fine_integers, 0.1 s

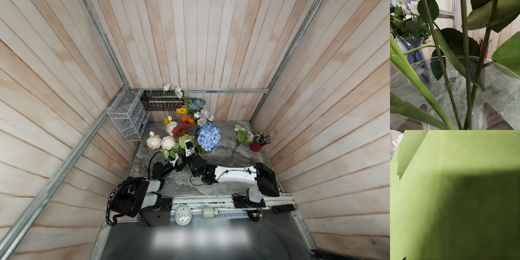R 265 111 313, 92 39 0, 39 -92 -2, 2. L 250 125 165, 57 -82 0, -82 -57 0, 67. Camera -110 63 897, 64 -2 -77, -3 -100 1
26502,11058,31340,-20009,-3828,-19857,245,25020,12545,16517,16351,-8611,16420,6709

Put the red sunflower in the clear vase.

26552,10583,29354,-19832,-2483,-19488,0,25029,12551,16519,16357,-8599,16422,2630
